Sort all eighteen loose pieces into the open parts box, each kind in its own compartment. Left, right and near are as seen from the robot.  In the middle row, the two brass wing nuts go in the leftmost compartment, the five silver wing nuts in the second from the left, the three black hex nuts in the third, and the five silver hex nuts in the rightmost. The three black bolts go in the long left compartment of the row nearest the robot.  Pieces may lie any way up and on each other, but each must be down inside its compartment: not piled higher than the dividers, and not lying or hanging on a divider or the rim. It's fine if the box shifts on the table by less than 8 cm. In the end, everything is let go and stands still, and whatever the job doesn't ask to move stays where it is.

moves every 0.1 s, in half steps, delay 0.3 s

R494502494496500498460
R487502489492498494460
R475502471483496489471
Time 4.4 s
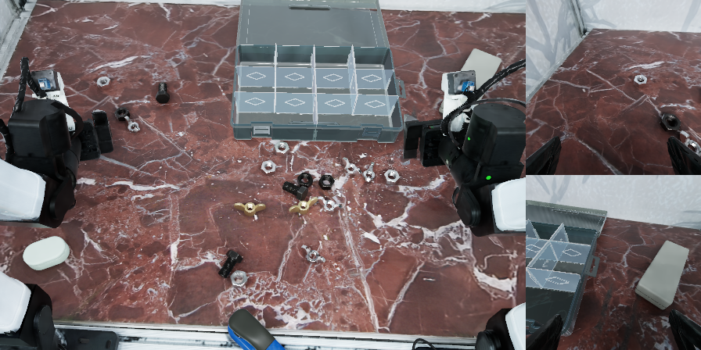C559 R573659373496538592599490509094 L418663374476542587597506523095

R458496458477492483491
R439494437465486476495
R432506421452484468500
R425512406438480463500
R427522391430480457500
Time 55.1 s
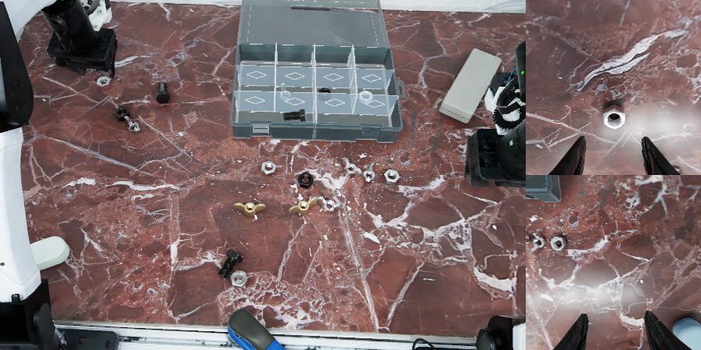C559 R579647335502596528600499496049 L423669404499599517599503488050

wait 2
L500512504
L500526508
L500536510
L500546510
L500544506
L500536502
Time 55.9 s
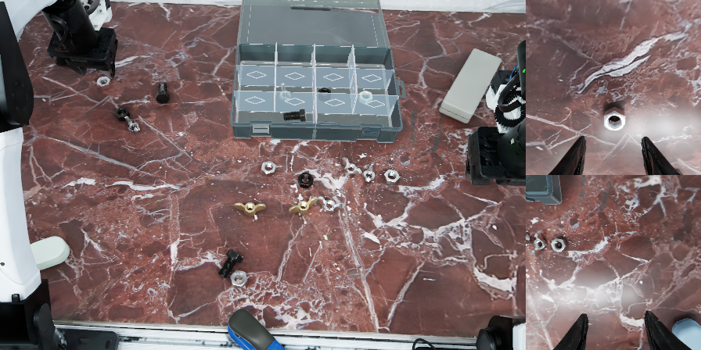C559 R580646336503596528600499496049 L423671405499598518599503488050

L502526500
L502522496
L502522492
L502522490
L502522490
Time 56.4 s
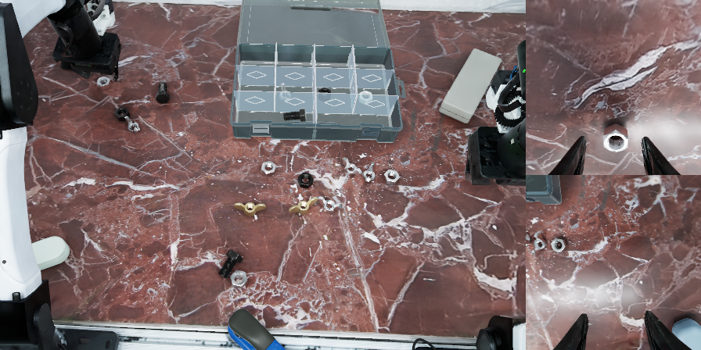C559 R580646336503596528600499496049 L423674407499598519599503488050

L501522488
L502518490
L502512494
L500504498
hold
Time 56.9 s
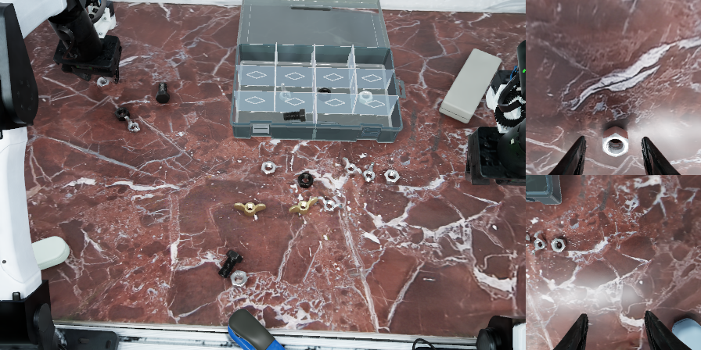C559 R580646336503596528600499496049 L423676406499598517599503488050

hold
hold
L500500500502500500462
L500498500502500500462
L500484498502500500481
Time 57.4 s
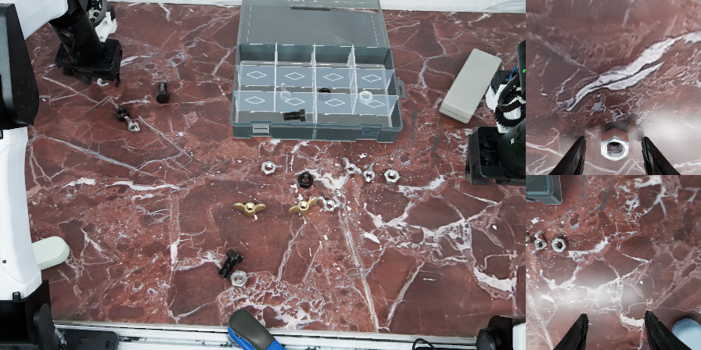C559 R580646336502596528600499496049 L423677406499599517599503488050

L500468494500500500490
L517444471500506500490
L534418448500514502490
L563406405500528502490
L588396384504538500490
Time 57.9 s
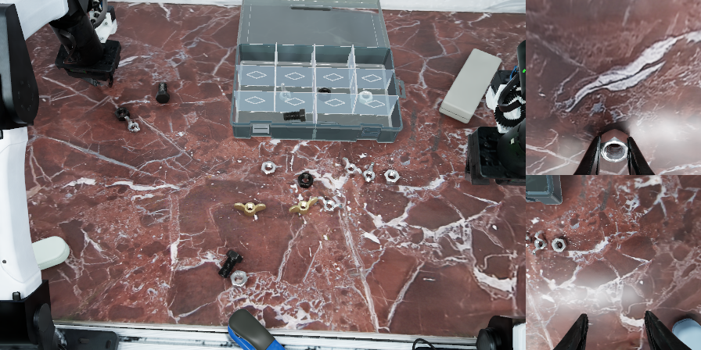C559 R579646336502596528600499496049 L423678406499599517599503488023

L606412369508546500490
L608434373510548498490
L604458373510548498490
L602470375508548498490
L604478377510548496490
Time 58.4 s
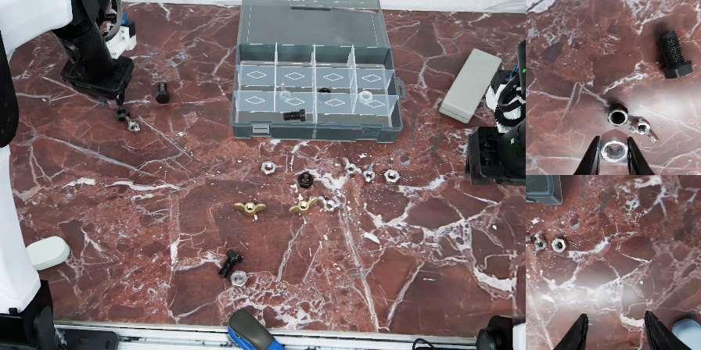C559 R579646336502596528600499496049 L438666380502599512594503466023

L606482377510548496490
L604490377512546493490
L602496377510544494490
L589504394510536494490
L580508410510528494490
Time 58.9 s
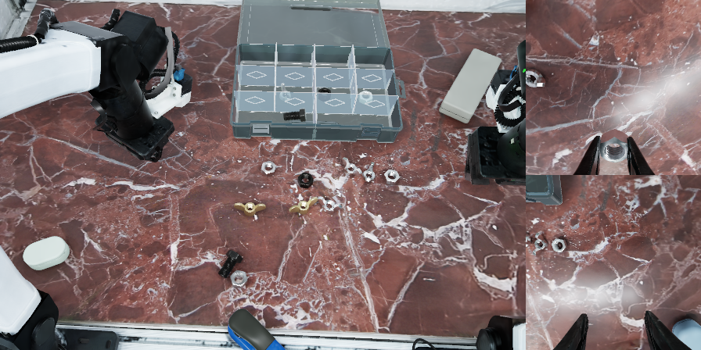C559 R579646336502596528600499496049 L459665350506599511577502436023

L555516443510516494490
L537522468510506494490
L524526495510500494490
L516528507510496494490
L513524513508496496490
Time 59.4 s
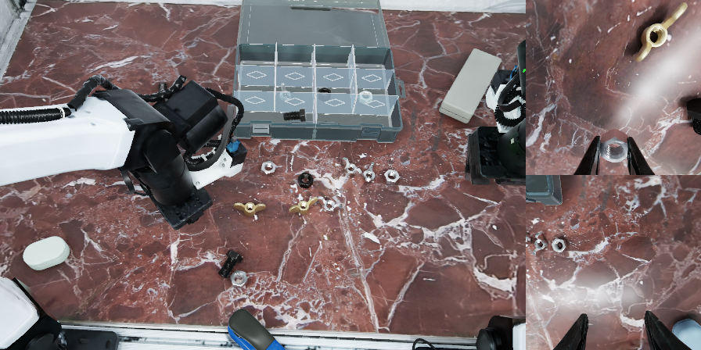C559 R579646336502596528600499496049 L473671329510599509560502420023

L511524512506498498490
L509514512506498498490
L506506510506498498490
L506500508
L504500506
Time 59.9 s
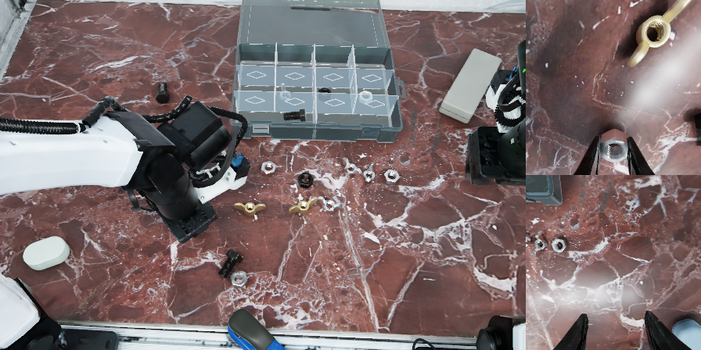C559 R579646336502596528600499496049 L474676330512599511561502421023

L502500504
hold
hold
hold
hold
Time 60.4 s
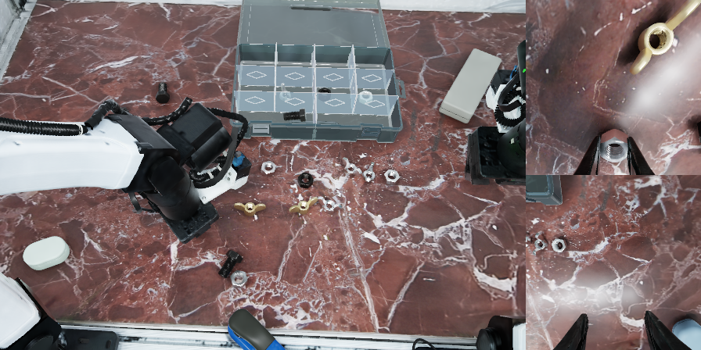C559 R579646336502596528600499496049 L474677330513598513561502421023

hold
hold
L500500500500502500515
L500500500500502500515
L500488500500502500511
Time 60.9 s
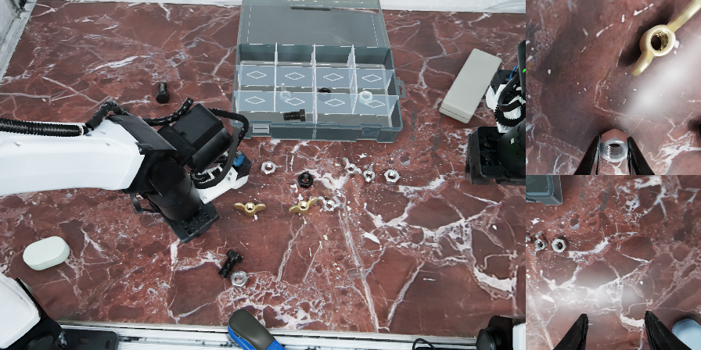C559 R579646336502596528600499496049 L474677331512598513562503421023

L498476498
L511446487492490504506
L527418477484478507506
L556416461473454513500
L563438441461432522500
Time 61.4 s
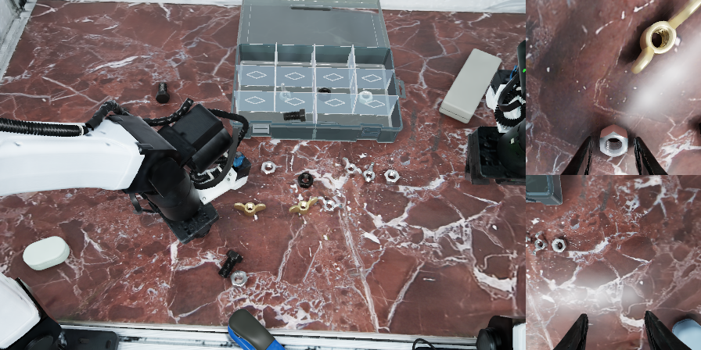C559 R579646336502596528600499496049 L474676329510599511562503422039

L547488428454426532500
L526514427454428536500
L505516444465442528500
L500506460477458519500
L497494474487472511500
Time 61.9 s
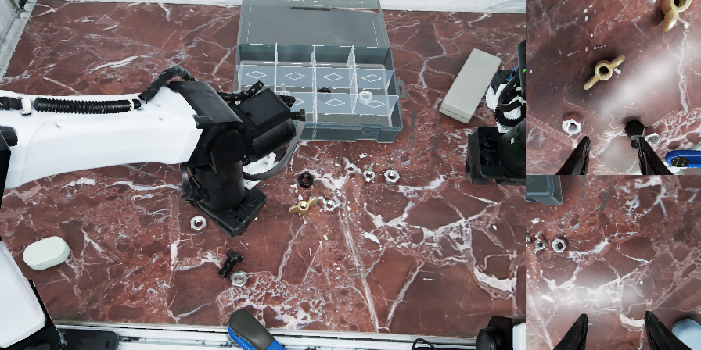C559 R579646336502596528600499496049 L489667323499600497582499443042

L499490482490482508500
L499490488492490504500
L500492490492494504500
L498492490492496504500
L498492492492496504500
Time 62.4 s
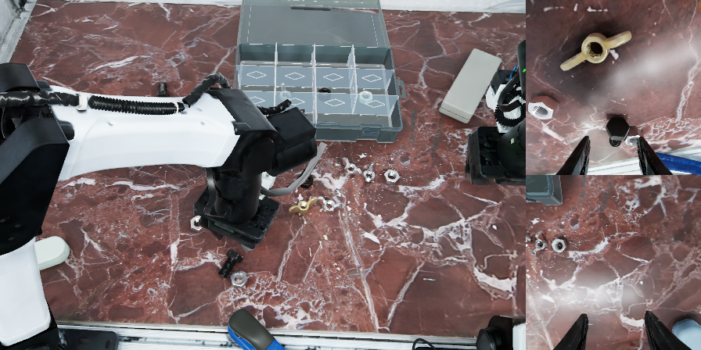C559 R579646336502596528600499496049 L490669319493599490591502458042

L498490492494498502500
L498490492494498502500
L498490492
L498494494
L498496496
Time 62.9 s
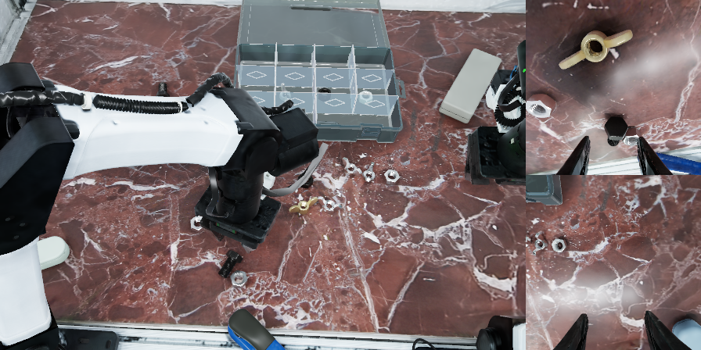C559 R579646336502596528600499496049 L491669319493599488591502459042

hold
hold
hold
hold
L500516498500502500500
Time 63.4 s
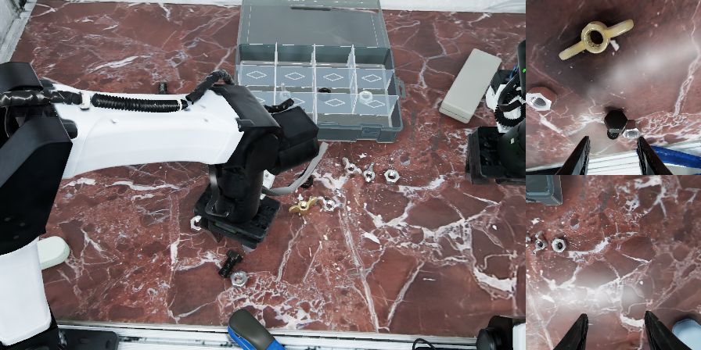C559 R579646336502596528600499496049 L490668318492599486591502460042

L500532494500504500500
L500544492
L495554488
L494548490
L496538494
L498526496
L498520496
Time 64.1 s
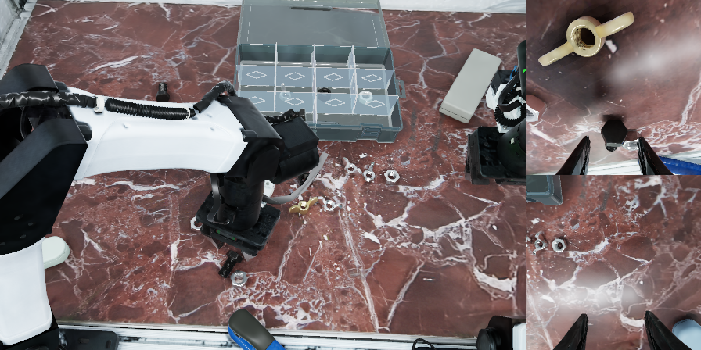C559 R579646336502596528600499496049 L490674317491599486591503459042

L496516496
L494514494
L492514494
L492514492
L494510494
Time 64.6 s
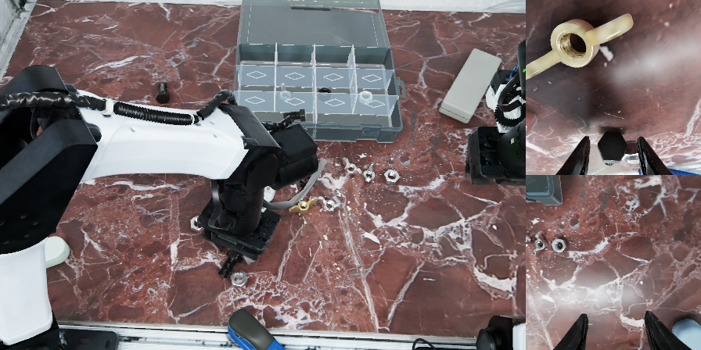C559 R579646336502596528600499496049 L491676317492599487591502458042

L496506496
hold
hold
hold
hold
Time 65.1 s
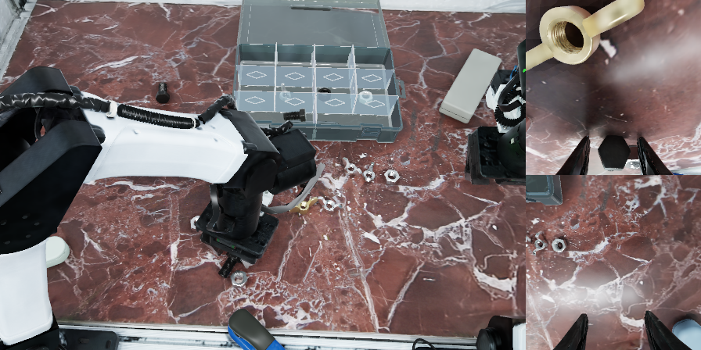C559 R579646336502596528600499496049 L490677316492599486591502458042

hold
L500498500500502500473
L500500500500502500473
L500486502500502500486
L502472504500502500489
L506448536504516490489
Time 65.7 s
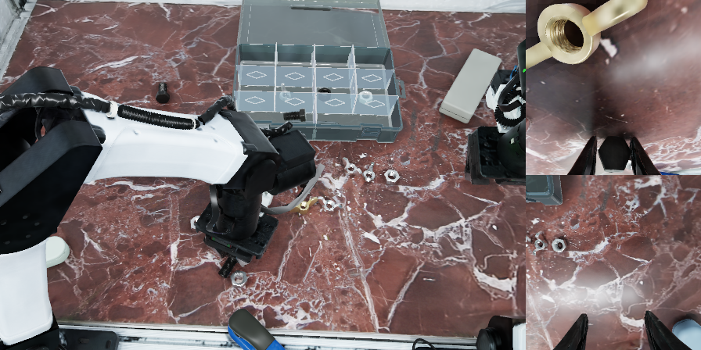C559 R579646336502596528600499496049 L490677316491599486591502458027

L513424569507532482489
L526406619512556467490
L528398655518574457490
L528404669524590455490
L526420669528600457490
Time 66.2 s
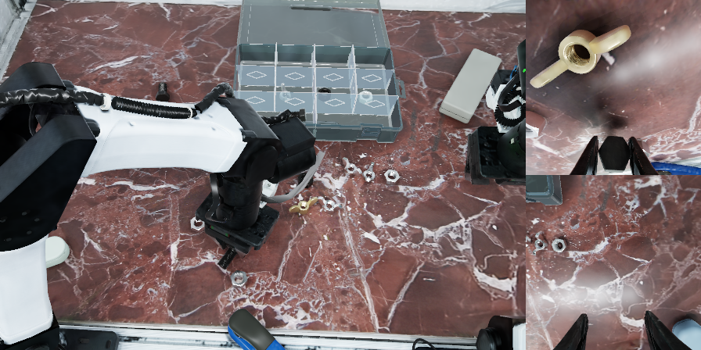C559 R579646336502596528600499496049 L491671324495599488586498449027

L530438665532606462490
L534446667536610462490
L536452660540604464490
L537456652544598464490
L532478615539580470490
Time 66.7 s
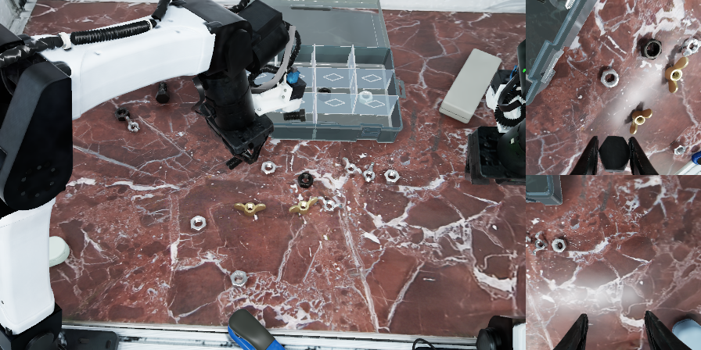C559 R579646336502596528600499496049 L495658359518598500547491412027

L528498587533564476490
L524514551523544481490
L524516537519528483490
L522516531515516485490
L517524527511508487490
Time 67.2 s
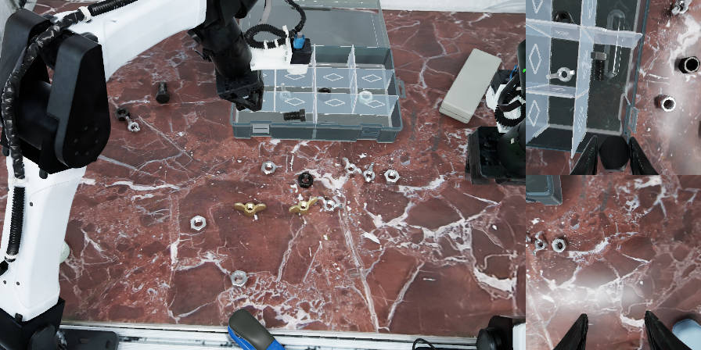C559 R579646336502596528600499496049 L498660379532595503505502400027

L515522525509504488490
L513522523509504488490
L513510523509502488490
L513498525509502488490
L513492523508502490490
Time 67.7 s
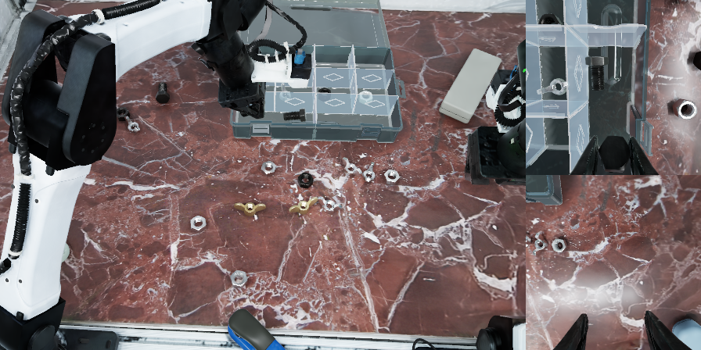C559 R579646336502596528600499496049 L499666380534594504499504400027

L511490521508502490490
L511490521508502490490
L511488521508502490490
L511488519508502490490
L507490518506500492490
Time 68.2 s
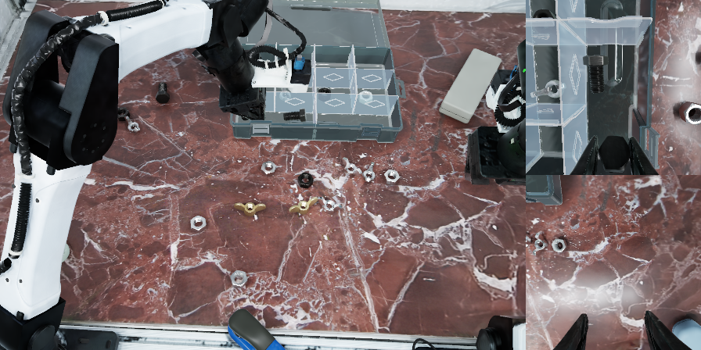C559 R579646336502596528600499496049 L499668380535594505499505400027

L505492514504500494490
L504494508
L504494504
L504496502
L502496502
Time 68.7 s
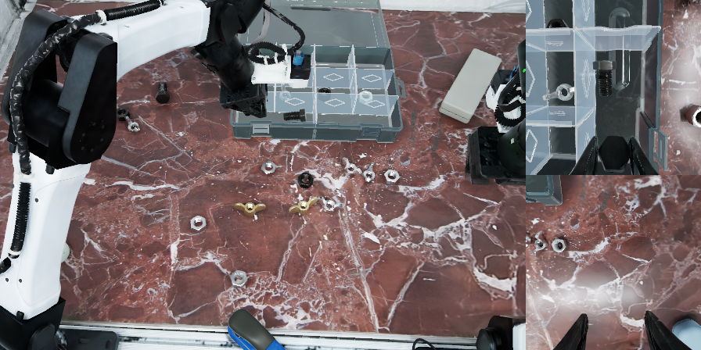C559 R579646336502596528600499496049 L500667382538592507499508400027

L502496502
L502496502
L502496502
L502496502
hold
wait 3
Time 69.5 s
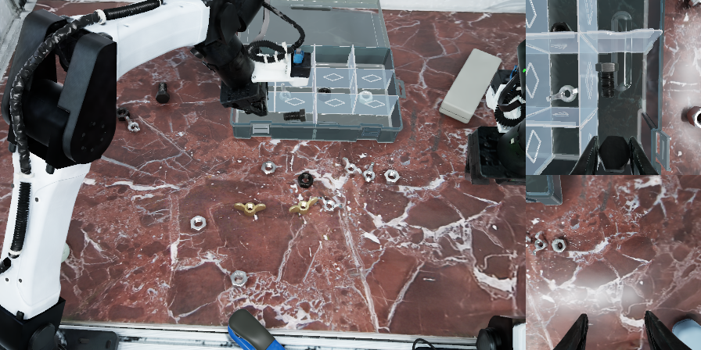C559 R579646336502596528600499496049 L500666383539592507499508400027

hold
L500500498500500500514
L500500498500500500506
L498488498
L494476498
L489442488500500504512
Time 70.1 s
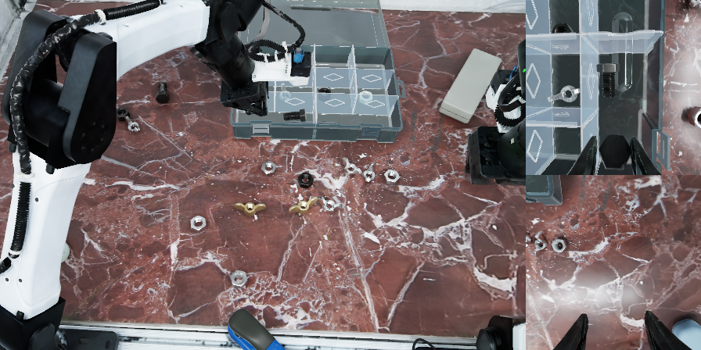C559 R579646336502596528600499496049 L500666383539592507499508400036

L483414477498500506512
L478420423495500520507
L474434371496500534500
L470470327494500546500
L469504309491498553500
